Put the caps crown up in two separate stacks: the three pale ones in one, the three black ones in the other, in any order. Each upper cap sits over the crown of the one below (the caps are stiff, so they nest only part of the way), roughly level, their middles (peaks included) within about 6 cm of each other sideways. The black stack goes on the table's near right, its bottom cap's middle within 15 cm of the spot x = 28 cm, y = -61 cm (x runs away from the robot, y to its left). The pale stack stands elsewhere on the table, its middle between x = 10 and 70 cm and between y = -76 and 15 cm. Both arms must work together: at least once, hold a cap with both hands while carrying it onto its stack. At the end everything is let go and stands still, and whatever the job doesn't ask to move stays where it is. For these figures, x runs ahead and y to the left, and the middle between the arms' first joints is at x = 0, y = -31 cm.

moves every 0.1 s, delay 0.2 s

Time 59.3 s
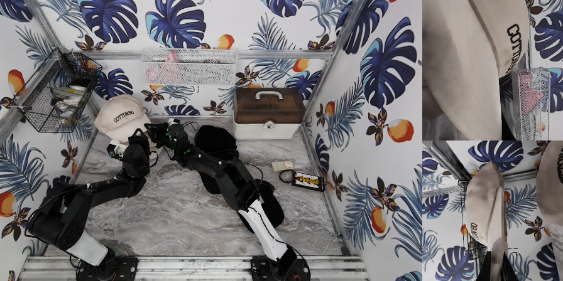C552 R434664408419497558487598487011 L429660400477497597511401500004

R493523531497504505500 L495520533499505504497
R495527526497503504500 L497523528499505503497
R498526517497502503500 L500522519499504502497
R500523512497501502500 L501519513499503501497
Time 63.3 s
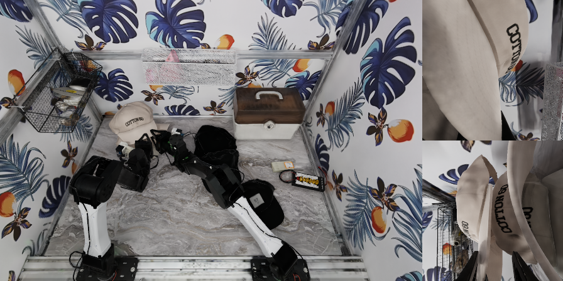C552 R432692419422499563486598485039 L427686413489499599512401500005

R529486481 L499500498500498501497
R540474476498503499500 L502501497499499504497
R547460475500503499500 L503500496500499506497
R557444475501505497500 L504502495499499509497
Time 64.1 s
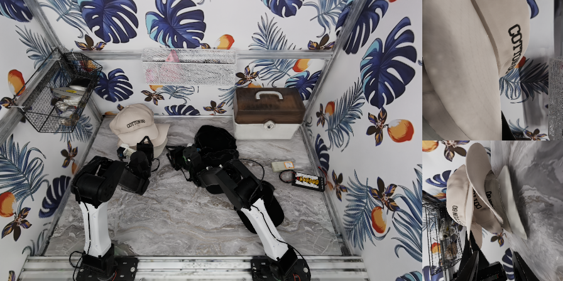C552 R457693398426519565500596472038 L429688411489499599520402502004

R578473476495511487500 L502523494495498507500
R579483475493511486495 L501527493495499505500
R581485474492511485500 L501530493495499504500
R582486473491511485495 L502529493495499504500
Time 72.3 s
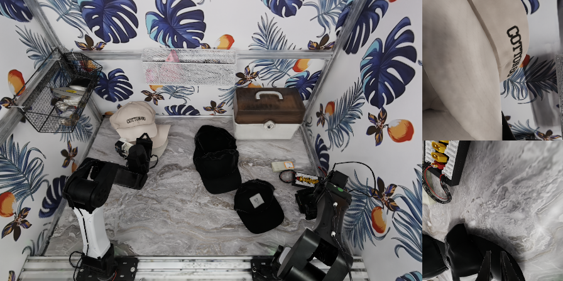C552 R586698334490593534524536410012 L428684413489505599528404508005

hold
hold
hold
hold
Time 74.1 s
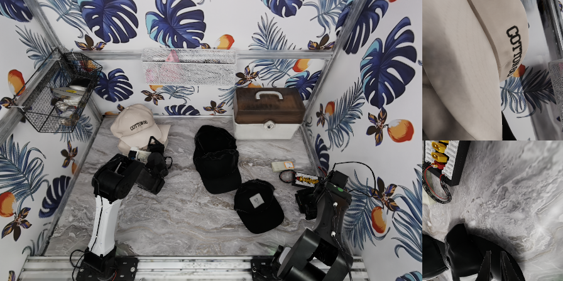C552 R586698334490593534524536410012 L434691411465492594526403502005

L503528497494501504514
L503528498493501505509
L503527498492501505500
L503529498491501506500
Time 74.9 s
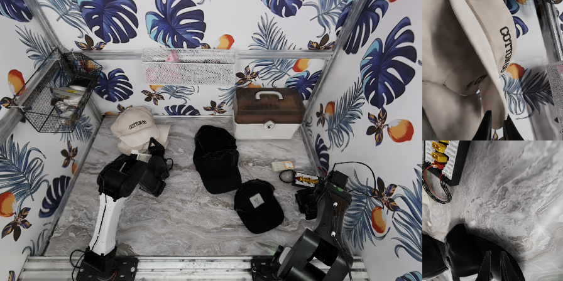C552 R586698334490593534524536410012 L434693410465490593525403500014

L501513499494501503510
L501508500496501502511
L500505500497501502506
L500501501497501501515
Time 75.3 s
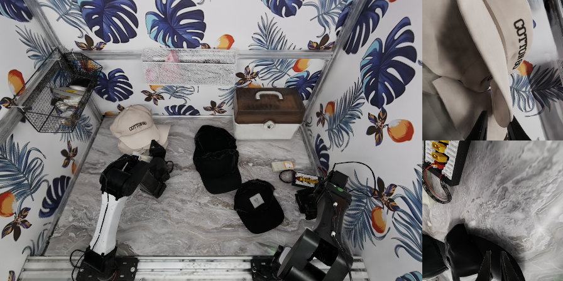C552 R587698334490593534524536410012 L434697410465494593528404504026

L499497502498501500512
L498493503499501499519
L498489504500501499513
L499487503500500498512
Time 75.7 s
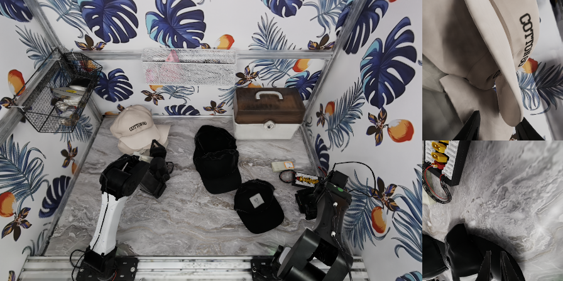C552 R587698334490593534524536410012 L435699411466496594530405507046

L498485503501500498505
L498483503502499497500
L497482502504499497500
L497482502504499496500
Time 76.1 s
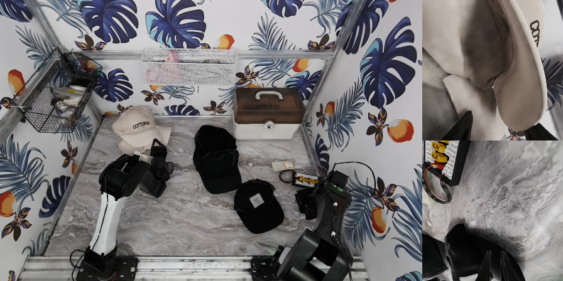C552 R587698334490593534524536410012 L435700411467499594532406510057

L497481502505499496500
L497481502505499496500
L497482502505499496500
L498484502505500497500
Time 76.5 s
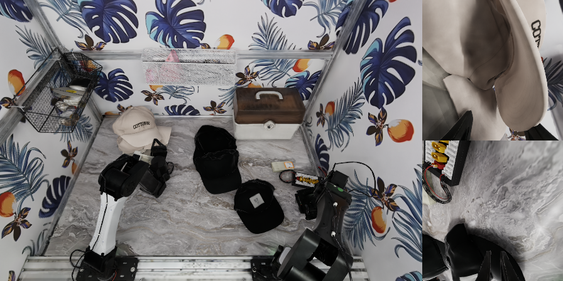C552 R587698334490593534524536410012 L435699411467500594531406511057

L498489501503500498500
L498495501
L500497501
hold
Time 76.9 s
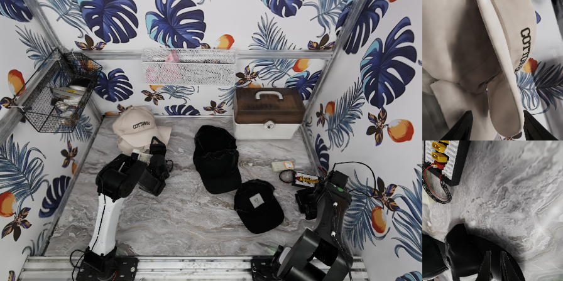C552 R587698334490593534524536410012 L434696412466498594529405508057

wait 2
L503499496
L504499491499500499500
L508499480497500498500
L510500470495499498500
L517500461493501498500
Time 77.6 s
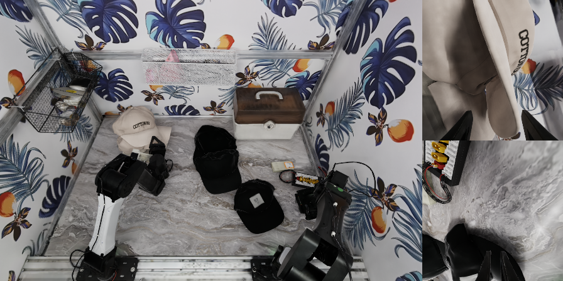C552 R587698334490593534524536410012 L434694410467498594528404507057

L520501456492501498500
L528502452491505497500
L536502449491508496500
L546509449490513496500
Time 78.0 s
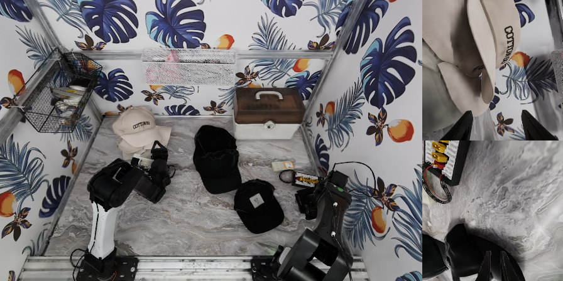C552 R587698334490593534524536410012 L441691400471502596525404509057

L551516450489516495500
L553524452488517496494
L554527452487518496494
L556527452486519496494
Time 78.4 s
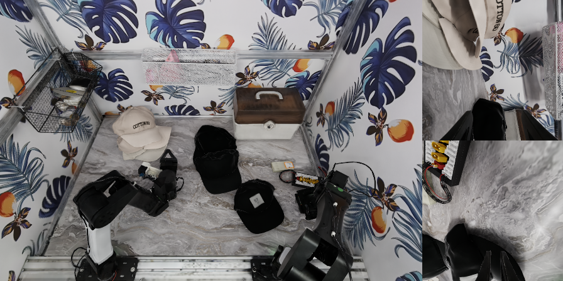C552 R587698334490593534524536410012 L461688382491509599518402511055

L556526452486519496500
L556526451485519497500
L556526451485519498500
L558523451485518498494
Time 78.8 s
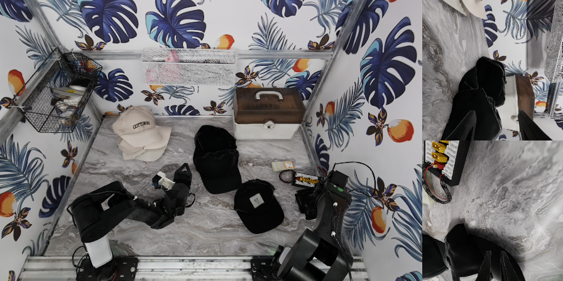C552 R587698334490593534524536410012 L481692367515519597514402517050

L559521452485518498494
L557524458486517499495
L554530465486515500500
L541536478488511503500
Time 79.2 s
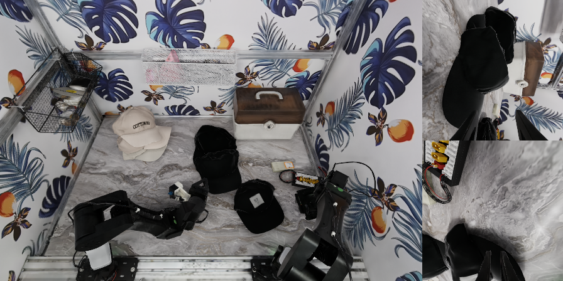C552 R587698334490593534524536410012 L501694352537528588512404526044

L529542487490508506500
L512536492493504507500
L504527494496502506500
L500519496497501505500
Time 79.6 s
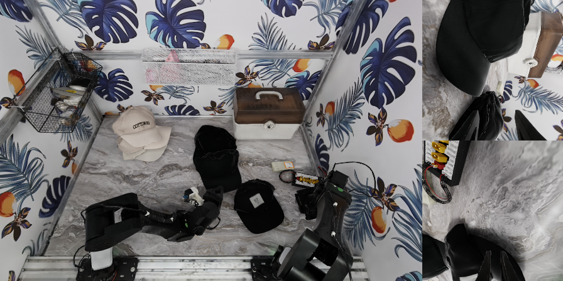C552 R587698334490593534524536410012 L513699347546535581513406533043

L500517496498500505500
L499517496498500505500
L499516497499500505500
L498515497499500505500
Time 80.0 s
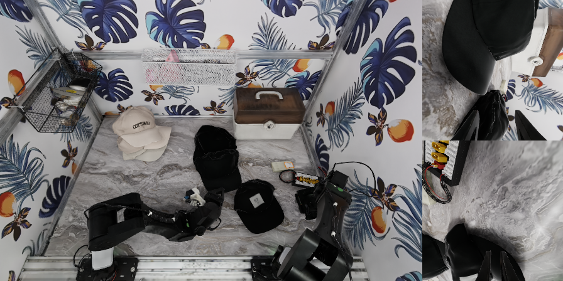C552 R587698334490593534524536410012 L513700347547536581514407534043

L498510498499500504500
L499505499
hold
hold
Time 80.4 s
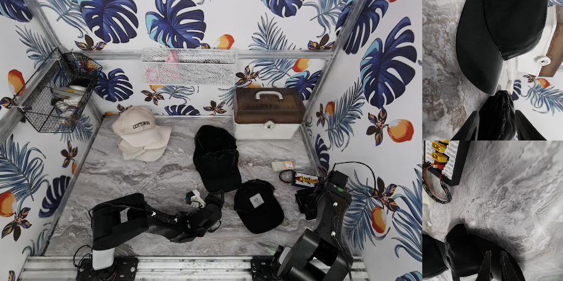C552 R587698334490593534524536410012 L513704346546540580518408535043

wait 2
L501503504
L503506507
L506513513501501500500
L509518518
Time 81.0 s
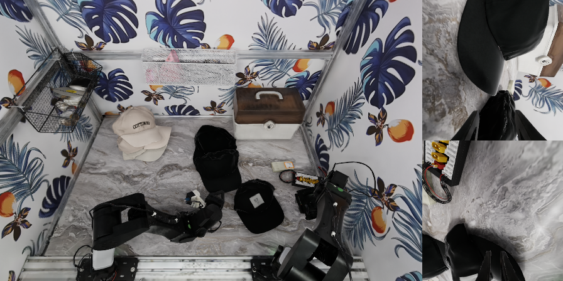C552 R587698334490593534524536410012 L514706346545540580519408536043

L512516525501502498500
L515512528501503497500
L518503527501503497500
L516504524501504500500
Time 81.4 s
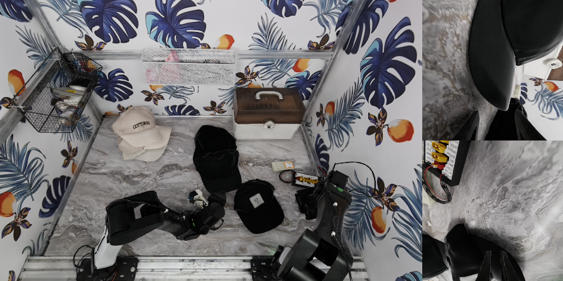C552 R587698334490593534524536410012 L517712353545540580518408536043

L512505517500504501500
L508505512500504502500
L503507506499503503488
L500509502499503503488
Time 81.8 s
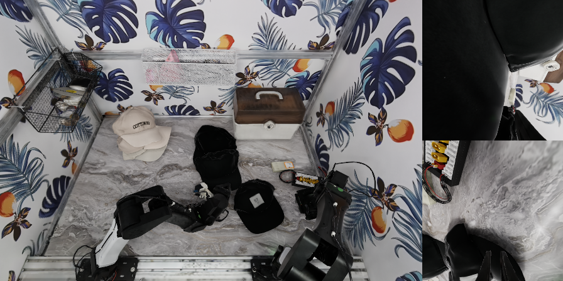C552 R587698334490593534524536410012 L522711359546537580515407534042

R499505500 L497508500500502502477
R498510499 L497506499502502501483
R496523498 L497501499507502499486
R492535495 L494502497510502499493
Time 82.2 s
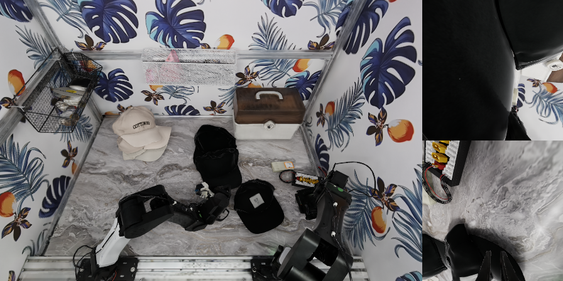C552 R587698334491593535524536410012 L522711360547536580514407534017

R488539494 L493496498514502499495
R487536496 L491491500516502499500
R481525496 L493484501514502500500
R476516494 L494478502510501500500
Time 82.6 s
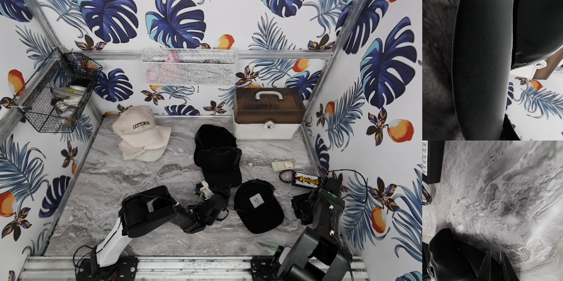C552 R583709331489594533524535409012 L522709360549525583509403523009

R472507491503501499500 L496465503507501500493
R470503487502503499500 L496452503506501499493
R467504484499503500500 L496440502505501499495
R465506481497504502500 L497436501504501500500
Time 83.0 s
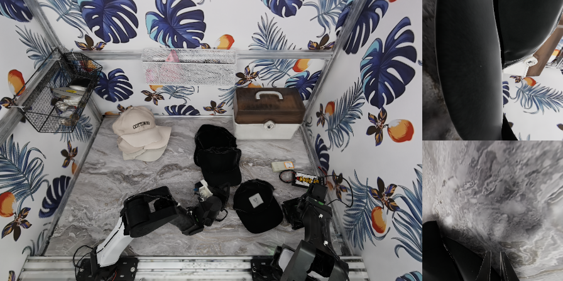C552 R575712330490592537527538412012 L522703361550519585509402516006

R464508479495505503500 L497445501503501500500
R465510478494507502500 L498455501
R467510480494507502500 L499470501
R471510481494509501500 L499479501
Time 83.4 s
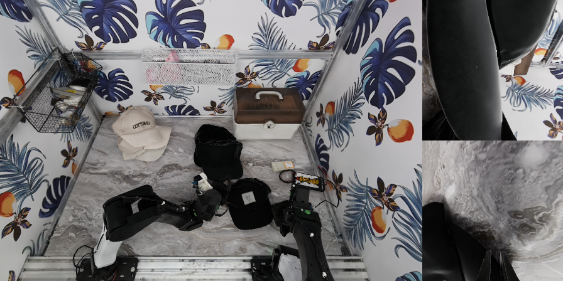C552 R562711327489591539531541414012 L521689361550518585509402515005

R481510485494510500500 L499480501503501499496
R489510487494510500500 L499477502503501497496
R499510491495510499500 L500476502504501496496
R503509492496508499500 L500474502504501496496
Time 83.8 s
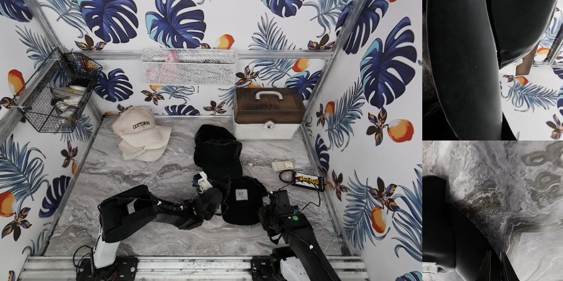C552 R552710324487591538530540414012 L521691360549521584513402517005

R508500492496505498500 L500475502504501496496
R511491491496503498500 L500481502503501496496
R517467493498502498500 L501490502502501497496
R521444496 L501498501
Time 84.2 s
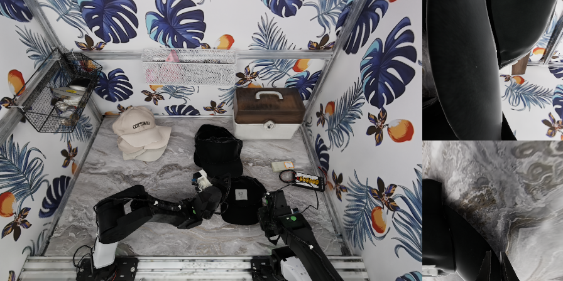C552 R553710323489592537524538411012 L521685361550517585510402514005

R520430503502496501500
R515430505503492503500 L501502500
R511436512504488507500 L501503500
R507439520506486510500 L500504500
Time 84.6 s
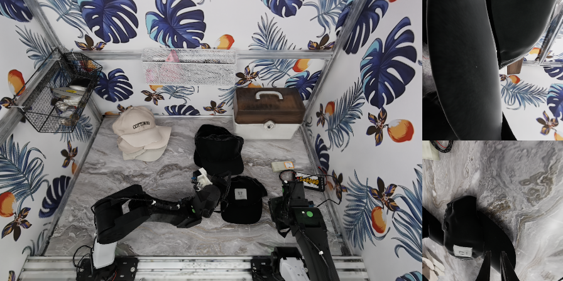C552 R562687328493589546518546413012 L521683361551515584509401513005

R505438529509485512500 L500504500
R502436535511483514500 L500504500
R500433538513484515500 L500505500
R499432539513485516500 L500505500
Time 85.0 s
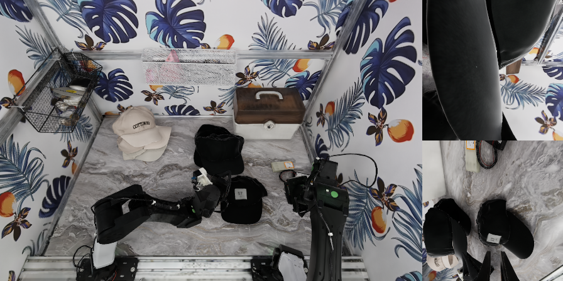C552 R569665338483584552520555419012 L521683361551515584508401512005

R497434537512487517500 L500504500
R496434535512488518500 L500504500
R494449526508490516500 L500504500
R492464518505492514500 L500504500
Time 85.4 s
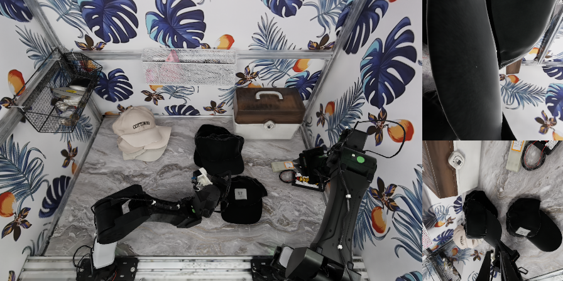C552 R574643353468573560520567429012 L521683361551515584508401512005

R489483506501494511500 L500504500
R490492499500496508500 L500504500
R492497497500497506500 L499503500
R494498498500498504500
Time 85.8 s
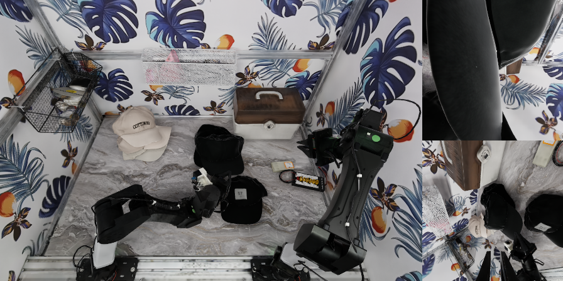C552 R574635358459567562517572433012 L521684361551515584509401513005

R495498500501498503500
R495498500501498503500
R496498501501498502500
R497499501
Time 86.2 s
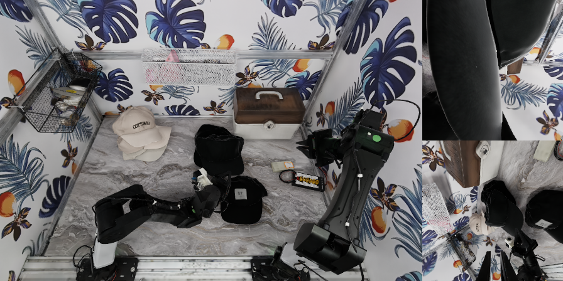C552 R573634357457566561516572433012 L521684361551515584509401513005

R499500501
hold
hold
hold
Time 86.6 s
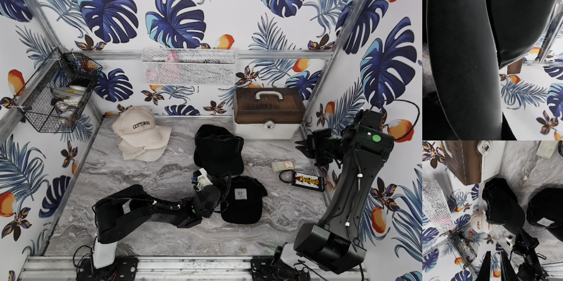C552 R572634357456566561515573433012 L521684361551515584509401513005

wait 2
L502499493
L505497486500501499496
L512493468501503498496
L518488454502505496496
L524484441502506494496
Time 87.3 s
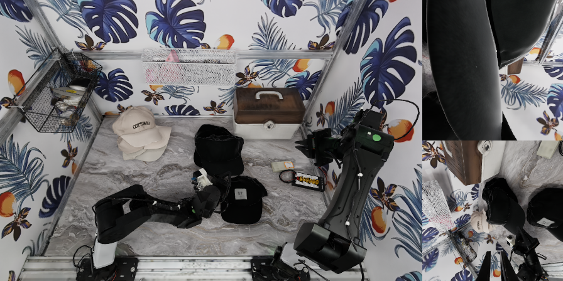C552 R572634357455565561516573433012 L522685359552516584510401513005

L523480438502505492496
L520481440500504491496
L518485441499503491496
L516493446497502492496
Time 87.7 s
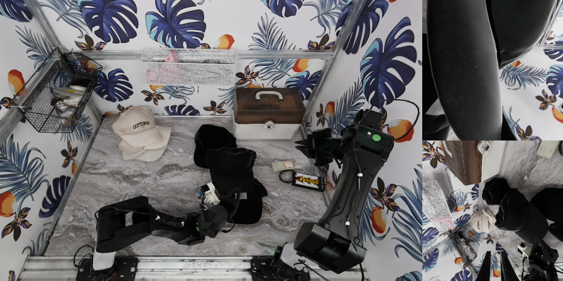C552 R572634357455565561516573433012 L531684338561514578508401511005

L515500449497501493496
L512506464497500494496
L509510476497499496496
L505510490498498497496
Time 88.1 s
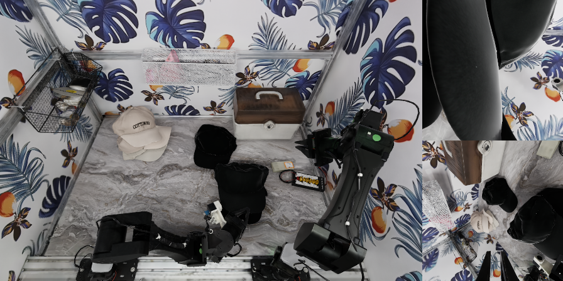C552 R572634357455565561516573433012 L536685320566512574504401513005

L503507498499497496496
L503513499500497496496
L503521499500498496496
L503524499500499497496
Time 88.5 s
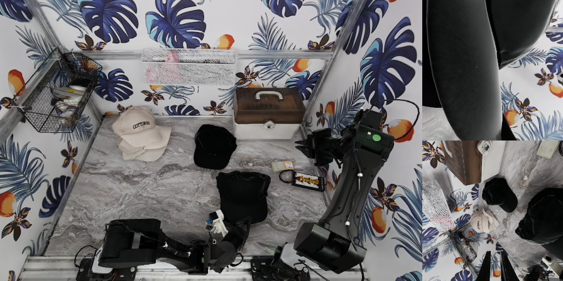C552 R572634357455565561516573433012 L537690317565513575503401514005

L502522499500499497496
L502513498500499497496
L501507498500499497496
L501505498499499498514
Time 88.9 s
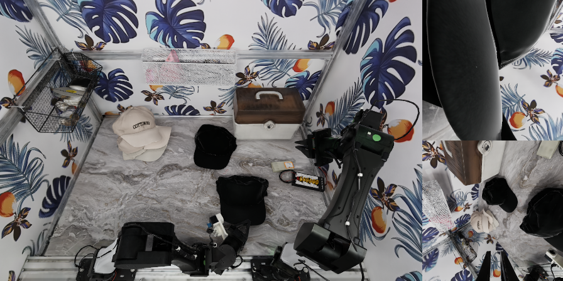C552 R572634357455565561516573433012 L537699317565512575503401514005

L500505498499499499505
L500507497499499500517
L500511497498500502511
L496512492498500503519
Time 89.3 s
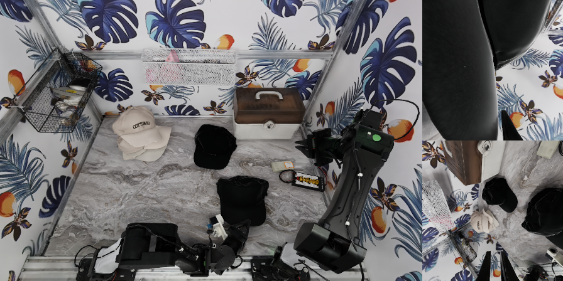C552 R572634357455565561516573433012 L537699318565511575500401514016

L492511487497500504511
L483509478497500505507
L476504470497500505500
L470489472497499504500
